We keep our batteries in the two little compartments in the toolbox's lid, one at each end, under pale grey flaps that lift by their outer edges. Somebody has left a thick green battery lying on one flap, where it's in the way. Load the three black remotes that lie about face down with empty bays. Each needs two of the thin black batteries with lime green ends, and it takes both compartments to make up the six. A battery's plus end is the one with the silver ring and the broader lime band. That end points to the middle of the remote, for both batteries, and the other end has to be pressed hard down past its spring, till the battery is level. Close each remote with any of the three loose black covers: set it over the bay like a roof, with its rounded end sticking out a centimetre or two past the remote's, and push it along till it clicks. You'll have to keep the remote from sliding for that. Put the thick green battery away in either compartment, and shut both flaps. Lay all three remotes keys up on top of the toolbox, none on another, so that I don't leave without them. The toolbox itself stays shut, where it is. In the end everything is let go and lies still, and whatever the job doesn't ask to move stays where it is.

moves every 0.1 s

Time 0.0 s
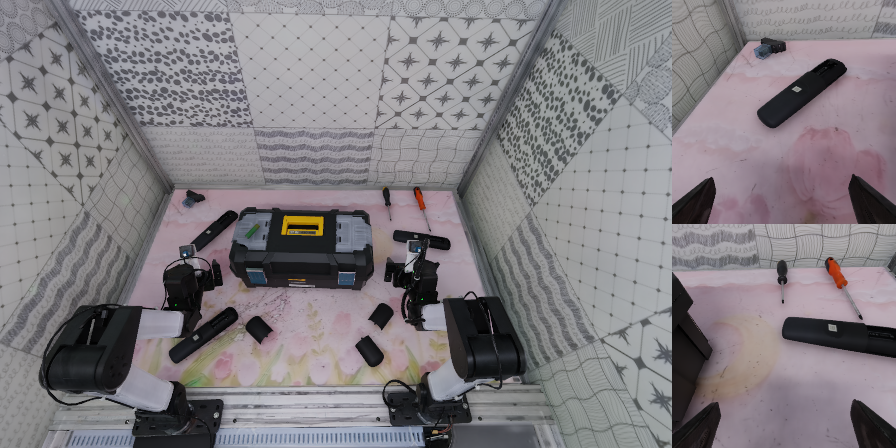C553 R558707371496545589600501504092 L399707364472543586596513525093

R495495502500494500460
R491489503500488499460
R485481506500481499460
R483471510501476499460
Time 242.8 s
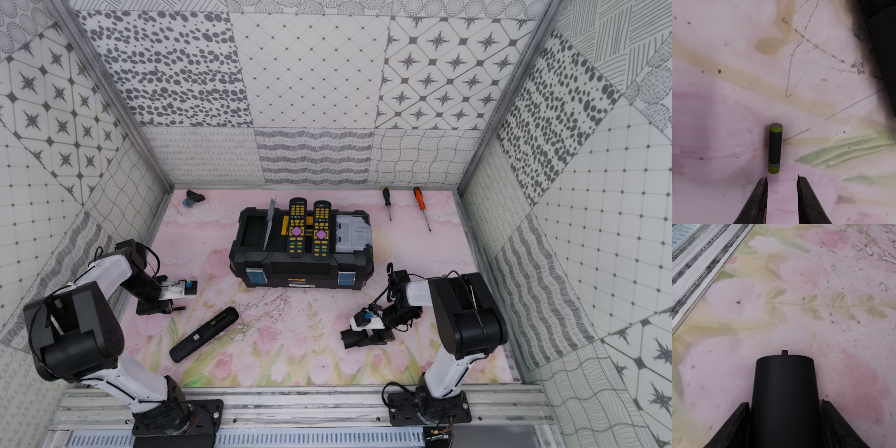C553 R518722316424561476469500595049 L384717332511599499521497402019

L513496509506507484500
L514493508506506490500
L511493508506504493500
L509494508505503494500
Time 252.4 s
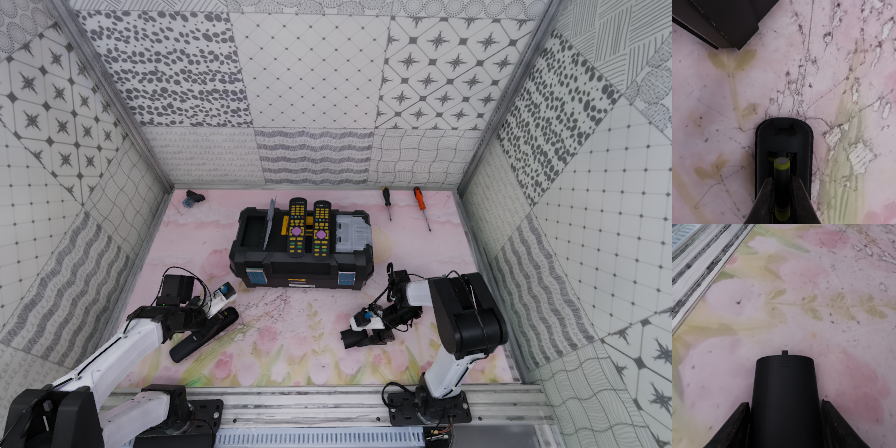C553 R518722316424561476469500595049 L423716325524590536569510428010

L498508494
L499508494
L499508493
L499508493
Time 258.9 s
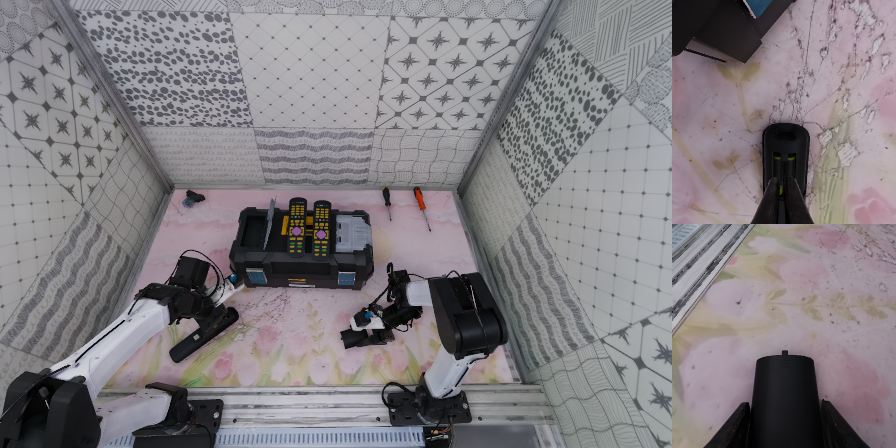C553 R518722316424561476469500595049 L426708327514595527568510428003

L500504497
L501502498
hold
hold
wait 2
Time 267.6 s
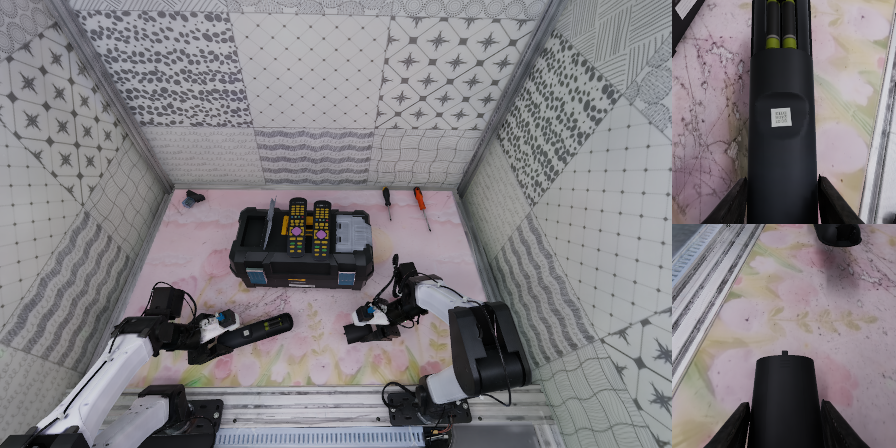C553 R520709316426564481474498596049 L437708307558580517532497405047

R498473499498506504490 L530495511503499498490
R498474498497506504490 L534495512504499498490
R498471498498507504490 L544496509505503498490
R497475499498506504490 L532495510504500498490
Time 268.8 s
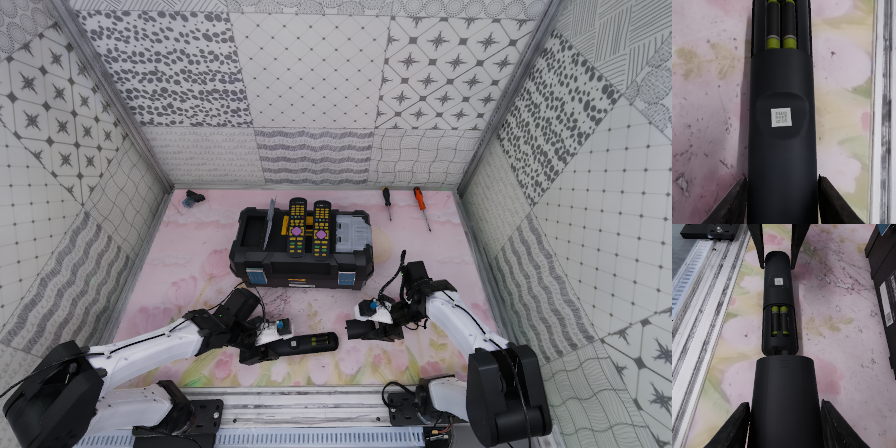C553 R520700315424565491488500599049 L467717306554584502513493401047

R490501498500503504490 L538498520509505493490
R488507499501503504490 L533505520508505493490
R488507499501503504490 L530506517507505494490
R487508502502502504490 L525501516508504493490
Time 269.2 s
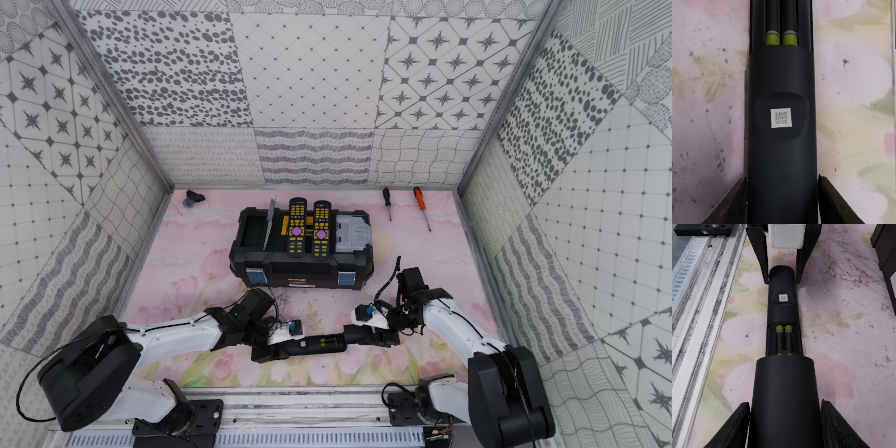C553 R519705313425565492491502600049 L472722307554584500510494401047

R485507505503501505490 L520495515508503493490
R485508504503500505490 L516496514508502493490
R486508503502500505490 L514497512507502494490
R489502504502500505490 L512496510506501495490
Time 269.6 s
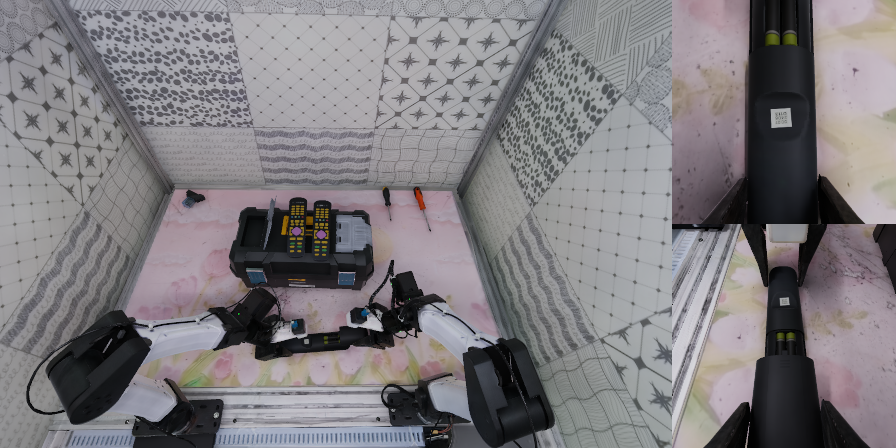C553 R516709314424565493491501600049 L474723309556583502509496400047

R490500504502500505490 L510497508505501496490
R490500502502500505490 L509497507505501496490
R490502500501499504490 L509498507504501496490
R490502499500499504490 L508499506504501497490
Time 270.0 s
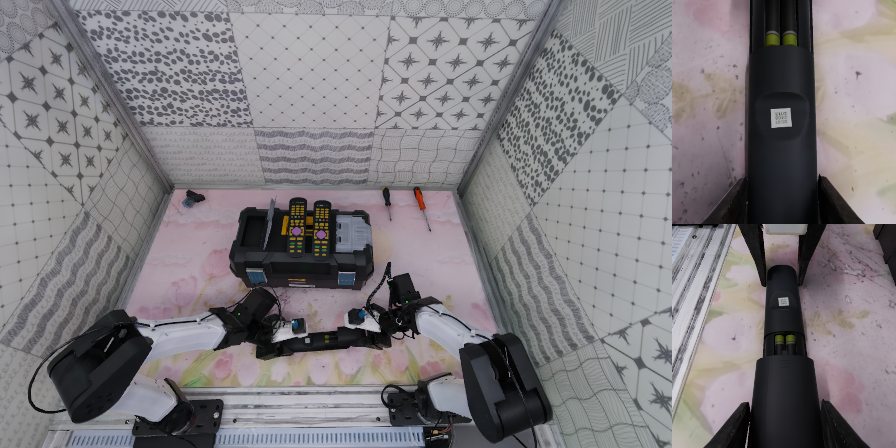C553 R515712314424565493492501600049 L474723310557582503509497400047

R490502500501499504490 L508500506504501497490
R491501500501499505490 L507500505504501497490
R492499500501499505490 L507500505503501497490
R493496500501499505490 L506500504503501498490
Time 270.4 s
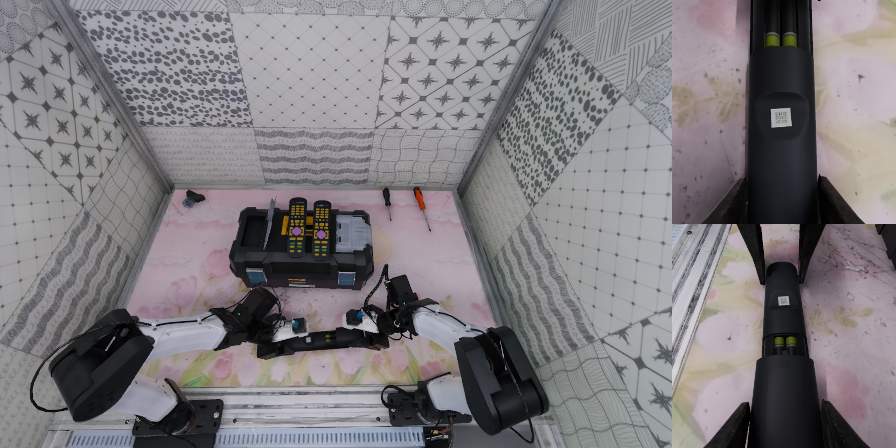C553 R514714315424565494493501600049 L475723311558581503509498400047

R494494499501499505490 L505500503503501498490
R494494498500499504490 L505500503503501498490
R494494498500499504490 L505500503503501498490
R494494498500498504490 L504500503
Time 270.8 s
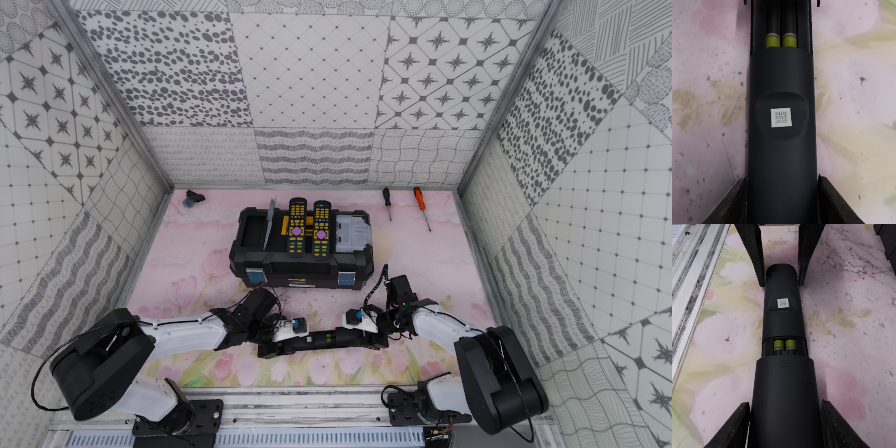C553 R514714315424565494493501600049 L475723311559581504509499400047

R495494498501498504490 L503500502
R496494498500499504490 L502500501
R496495498500499504490
R497495498500499503490
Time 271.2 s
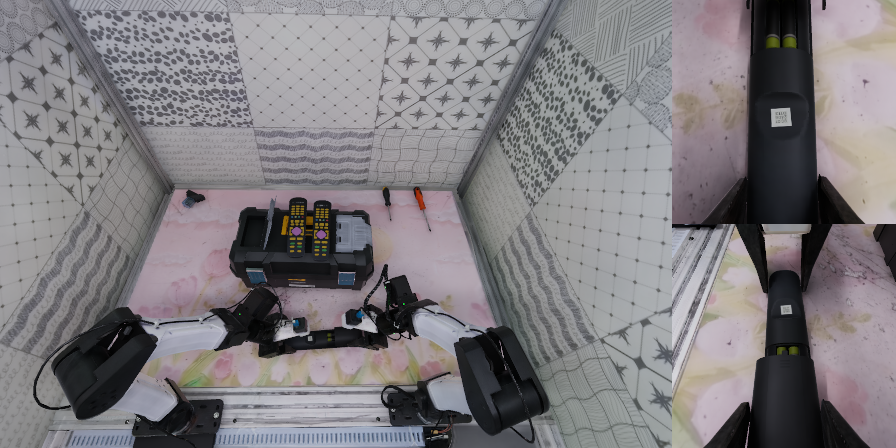C553 R513713314423563494492500600049 L476723312559580505508500400047

R498497499
R499498500
hold
hold
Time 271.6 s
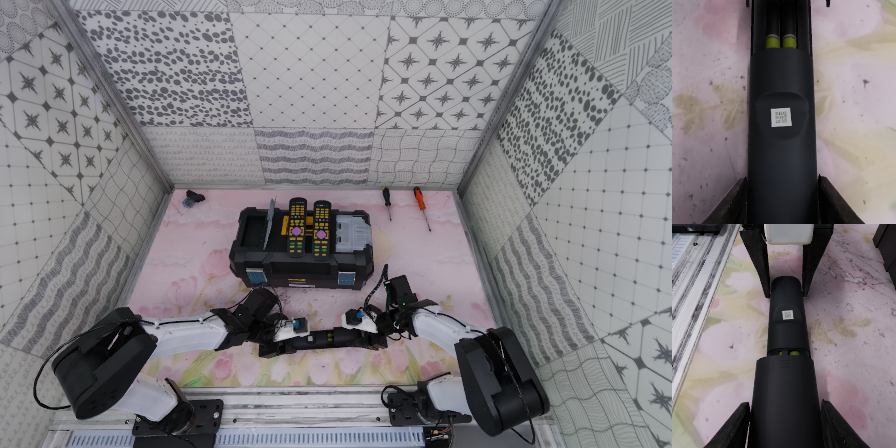C553 R512712314422562493492500600049 L476723312559580505508501400047

hold
R501506503
R501512506
R501517505
R501518504
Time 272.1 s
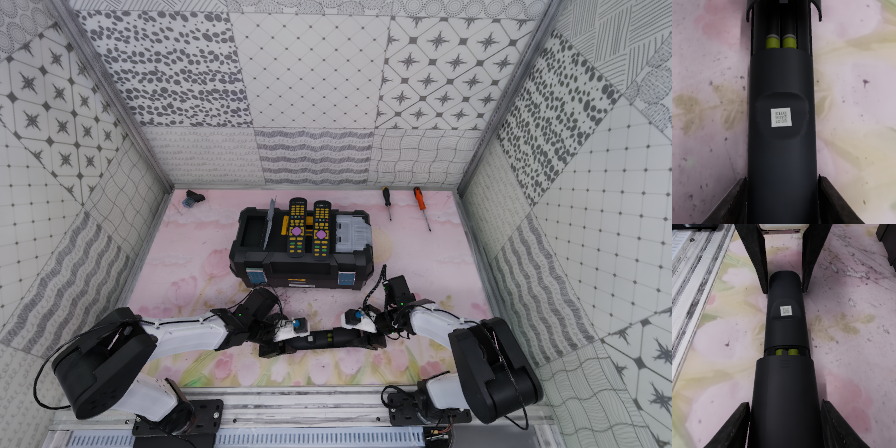C553 R512715315422562492491502600049 L476723312559580505508501400047

R501514502
R501511503
R501509503
R502509503
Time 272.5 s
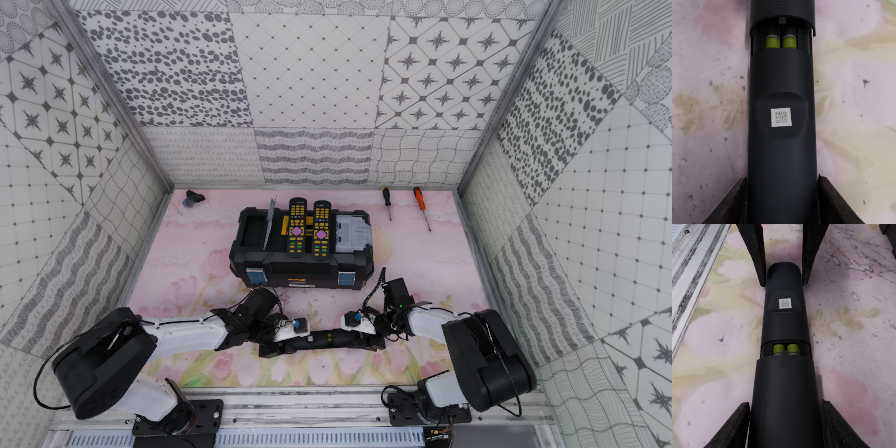C553 R512718315422562493491501600049 L476723312559580505508501400047

R502508502
R502508501
R502507501
R502507501
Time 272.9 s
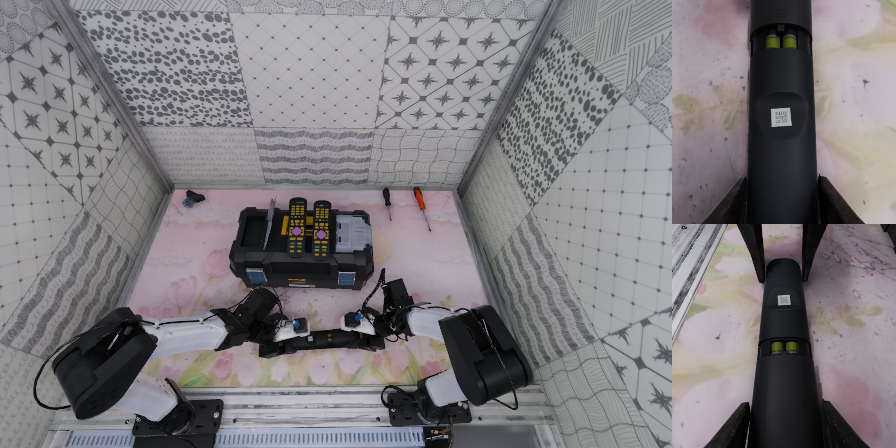C553 R512720315422562493491500600049 L476723312559580505508501400047

R502505501
R502505500
R504506499
R505508498499501498490
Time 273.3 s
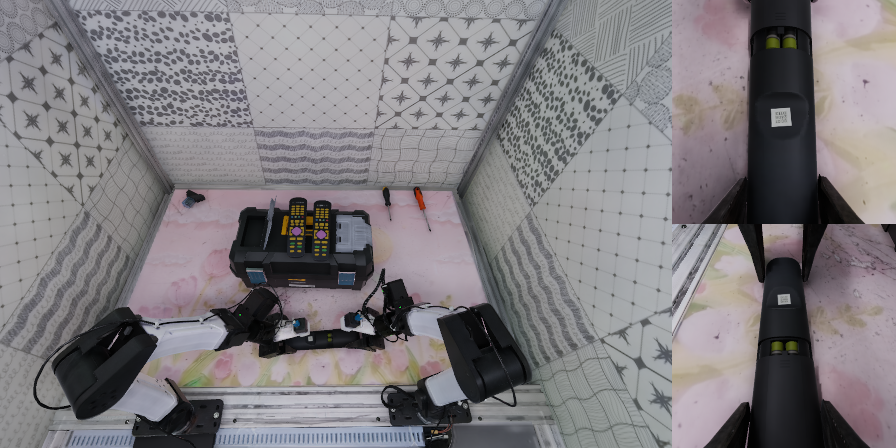C553 R512720315421561493491500600049 L476723312559580505508501400047

R499506498 L501500499
R493505497499500498490 L502499498500501500490
R491504498 L503499498
R491503499499500499490 L503499499500501499490
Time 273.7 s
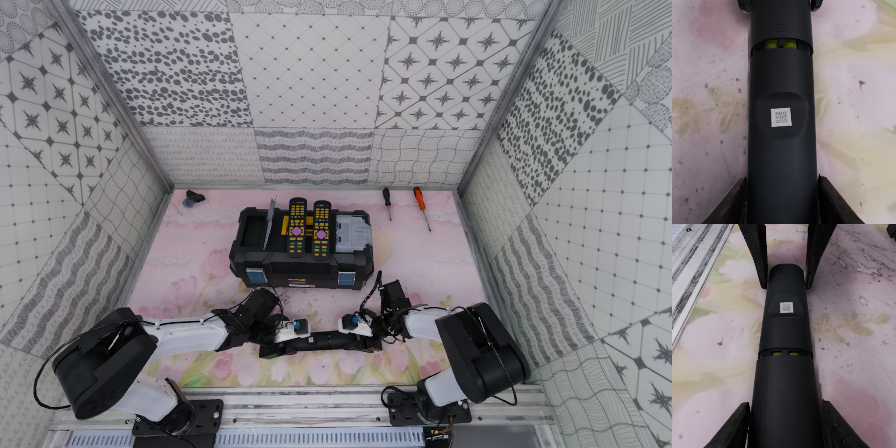C553 R510720314421561492489500599049 L477723311559580505507501400047

R491499501500499502490 L508497500501502497490
R487492499502496506490 L513495500501503494490
R481486497503493510490 L519492499502505492490
R476479496504491514490 L525490499502507489490
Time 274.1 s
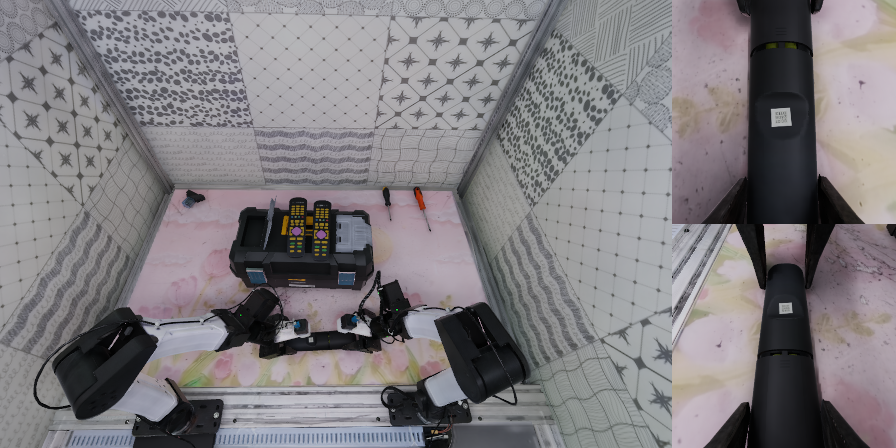C553 R509720314421561492490500599049 L477723311560580505507501400047

R472474494504488518490 L530488498503508487490
R470469492504486521490 L534485497504509485490
R467464490505484524490 L538483496504511483490
R464458488505482527490 L542481495505512481490
R464458488505482527490 L542481495505512481490
R465459488506482527490 L542481496505512481490
R465459488505482527490 L542481496505512481490
R465459488505482527490 L542481495505512481490
R471466492505486522490 L535484498504509484490
R477473496504490517490 L528487500503507487490
R476473496504489517490 L528487500503507487490
R481479498503492514490 L523489501503506489490
R485484499503494511490 L519491501502505491490
R488487500502495509490 L516492502502504493490
R490490501502497507490 L513494502502503494490
R490490501502496507490 L513494502502503494490
R492492502502497505490 L510495502501502495490
R493494503502499504490 L507496502501501496490
R495496504502500503490 L504497502501501498490
R496498505502501501490 L502498503500500499490
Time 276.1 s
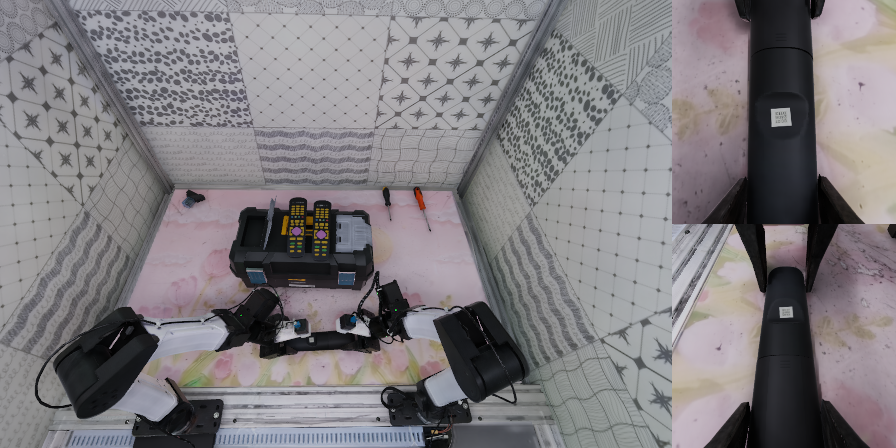C553 R509720314421560492490500599049 L477723311560580504507500400047

R498499505501501500490 L499499503500499500490
R498500506 L498499503
R498500506 L499499503
R498500506 L499499502
R498500506 L499499502
R498500505 L499499503
R498500505 L499499502
R498500505 L499499502
R498500505 L498499503
R498500506 L499499503
R498500505 L498499502
R498500505 L499499502
R498499505 L499499502
R498500505 L499499502
R498500505 L499499502
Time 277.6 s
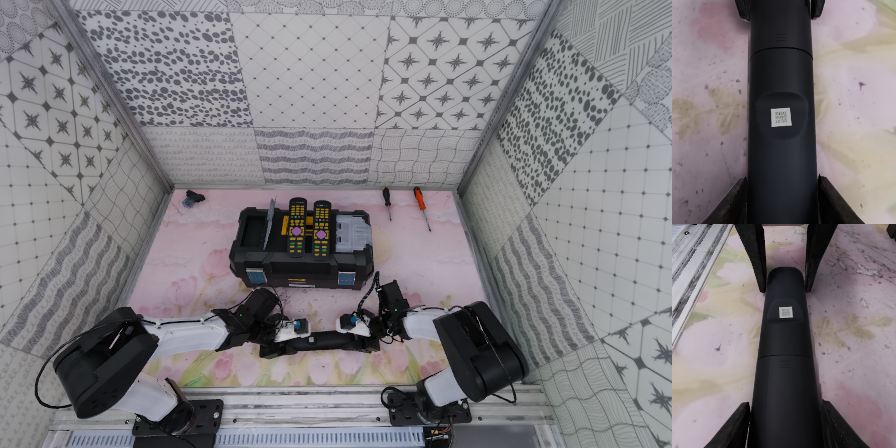C553 R508720314421560492490500599049 L477723311560580504507500400047

R498500505501501499517 L499499502
R498499505501501499517 L499499502
R498499505502501499514 L499499502
R500500504
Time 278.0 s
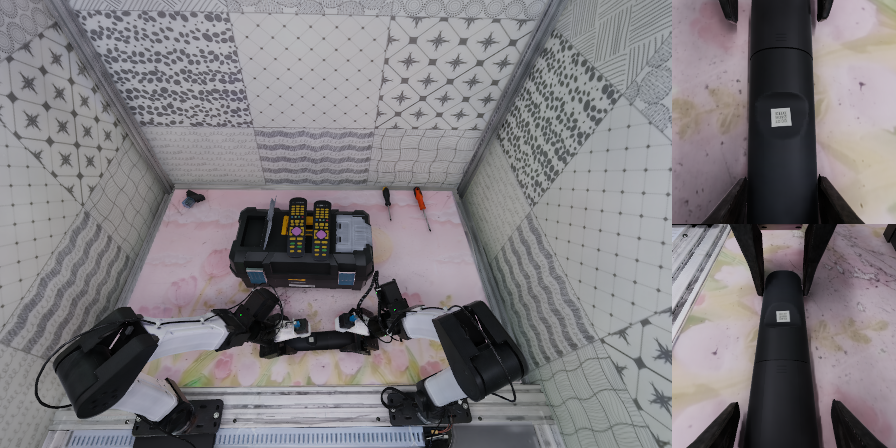C553 R508720315420560492490499600064 L477723311560580504507500400047

R501501502
R502501501
R510489501
R519476501
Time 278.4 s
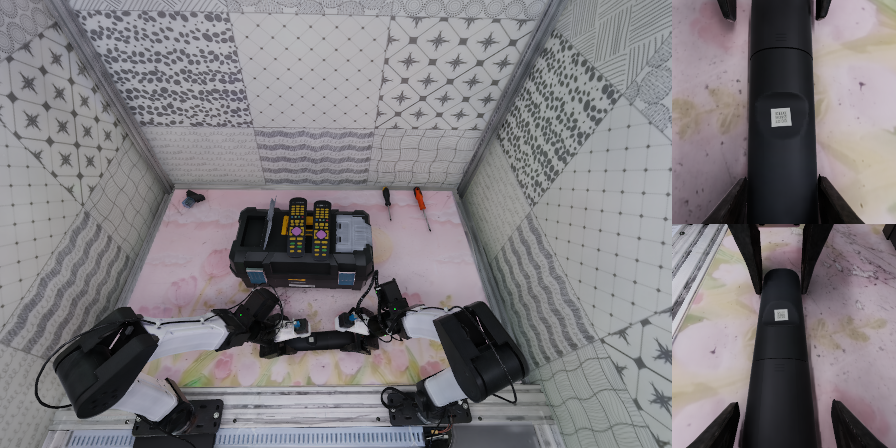C553 R509719316421561493491499600064 L477723311560580504507500400047

R519463501499504501500 L501491499
R516457498497506503500 L501482498
R512457492492509506500 L501474499
R511457492489512508500 L503468502
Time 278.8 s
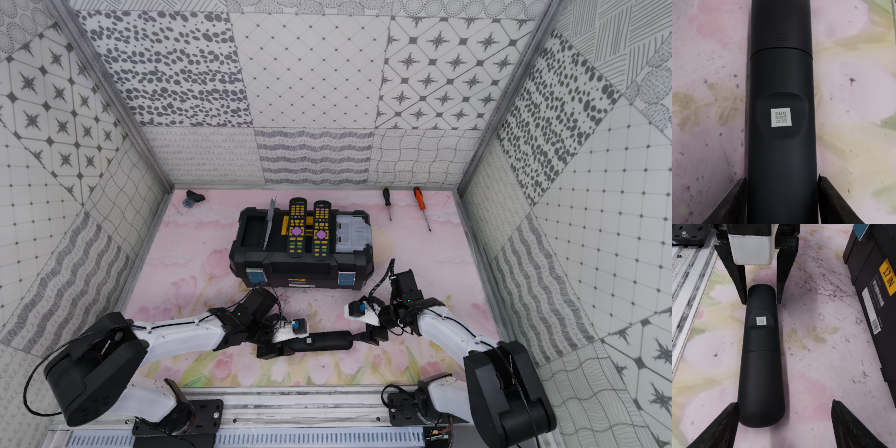C553 R513705319419559503500495600064 L475720310558581503507499400047

R511456496487515509509 L506463505498497493490
R509454499487517511509 L506462506494493488490
R508454502486519512505 L508460504488490483490
R508456503485520513500 L511456504485488479490
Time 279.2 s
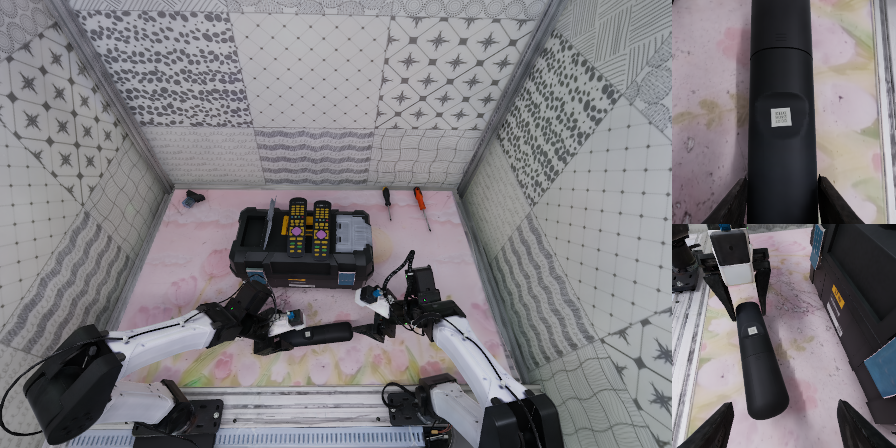C553 R517691321416553515518502598073 L475712311563577503514493401047

R507458505484521514500 L515453503484488476490
R506459507484521515500 L518450504484488474490
R504461508484520515500 L519449505484488474490
R503461510485520515500 L520449505484487473490
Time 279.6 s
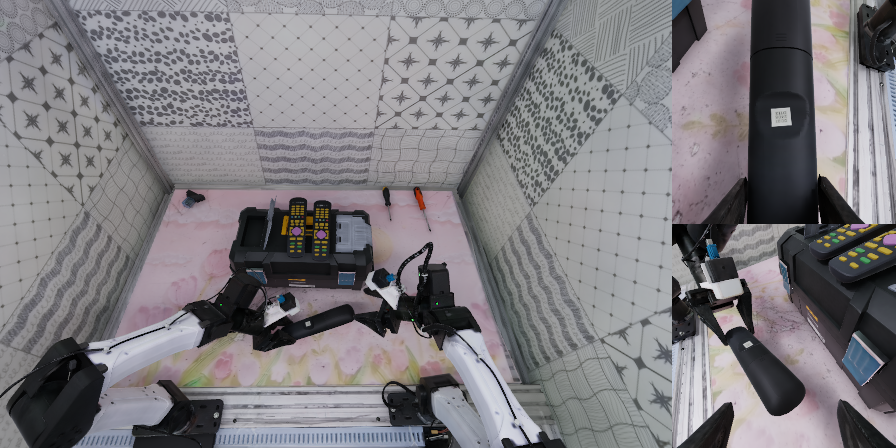C553 R519679324415545526538518591073 L478702312576565502525474407047

R500463512485519516500 L519449506485487473490
R499465513486518515500 L518450506485488472490
R497468516487517515500 L516451508485488472490
R495469517487517514500 L515450509485488472490
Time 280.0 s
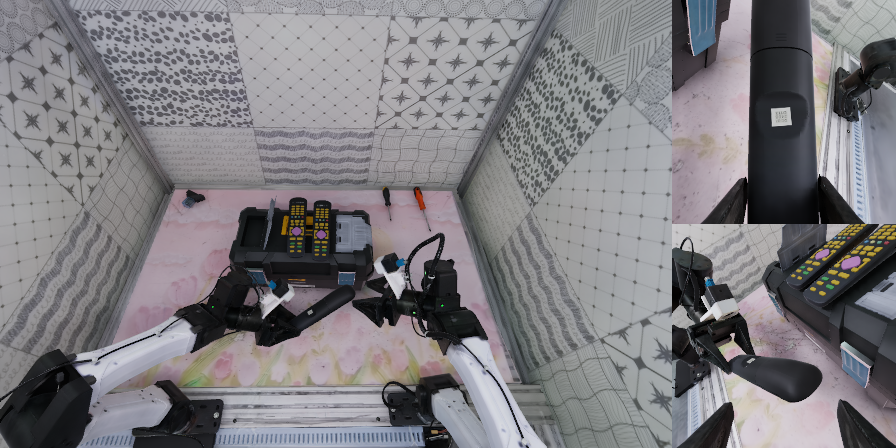C553 R518671327414539534549538579073 L481693313587549505531453417047

R493470517488516515500 L514449510486489472490
R492469518489516515500 L513447511487489471490
R491469519490516516500 L511446513488490471490
R489468520490515516500 L509446513489490470490
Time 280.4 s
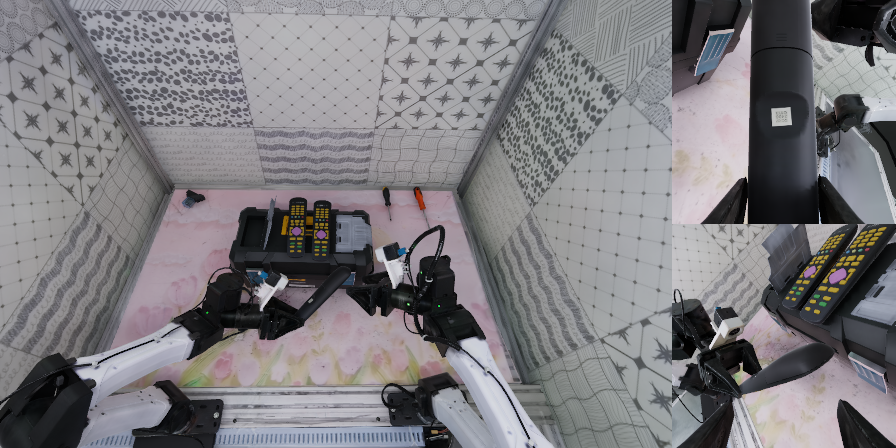C553 R514665330414534540552557564073 L484684315594531511530433432047

R487468520490515517500 L508444514490490470490
R486468521490515518500 L507445513490491470490
R484467521491514519500 L505446513490491470490
R484466522491515520500 L504447514489490470490
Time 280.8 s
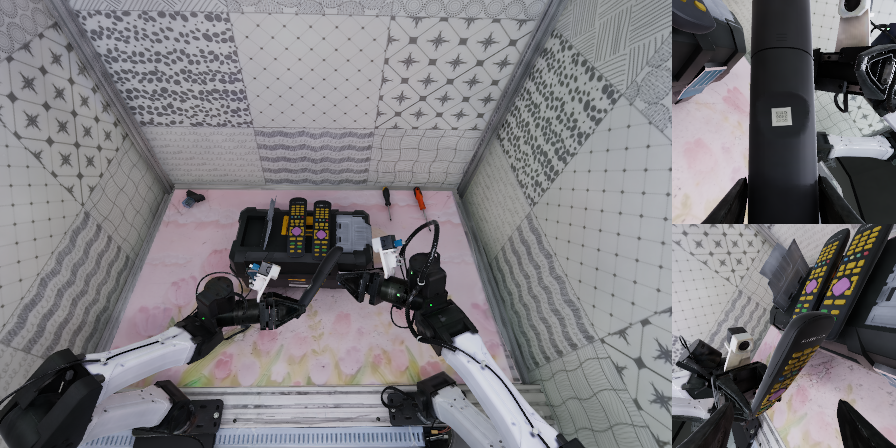C553 R508660333415528544549573548073 L486675319598512518520418447047

R483463521493514520500 L502447516489490470490
R483462521494514520500 L501445516489490470490
R483462520495514520500 L500444515489490470490
R484463520495514520500 L499444513489490470490
